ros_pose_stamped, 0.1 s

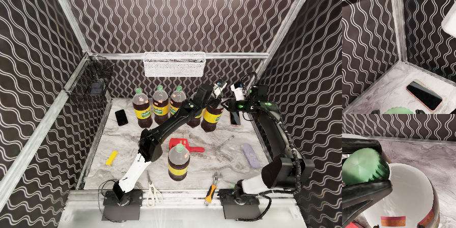R 411 -249 303, 66 46 -59, 34 -89 -31, 33. L 452 -217 333, 63 -74 -23, -77 -63 -9, 32. Camera -124 57 884, 62 -1 -78, -1 -100 0
right_pose: {position: {x: 0.4105, y: -0.2493, z: 0.3029}, orientation: {x: -0.887, y: -0.095, z: -0.397, w: 0.215}}
right_gripper: {position: 0.0334}
left_pose: {position: {x: 0.4524, y: -0.2172, z: 0.3330}, orientation: {x: 0.696, y: -0.363, z: 0.574, w: 0.235}}
left_gripper: {position: 0.0322}

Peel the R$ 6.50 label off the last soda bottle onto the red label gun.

right_pose: {position: {x: 0.4192, y: -0.2427, z: 0.2960}, orientation: {x: -0.884, y: -0.095, z: -0.404, w: 0.216}}
right_gripper: {position: 0.0338}
left_pose: {position: {x: 0.4525, y: -0.2172, z: 0.3330}, orientation: {x: 0.696, y: -0.363, z: 0.574, w: 0.235}}
left_gripper: {position: 0.0275}
